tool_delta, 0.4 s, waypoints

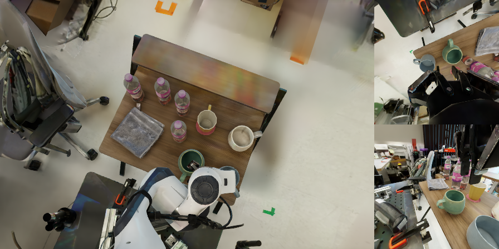R 67 1043 73, 7 98 16, -72 -6 70, 44. Camera 1264, 0 97 24, 100 0 0

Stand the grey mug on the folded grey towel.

R451456606500488519499
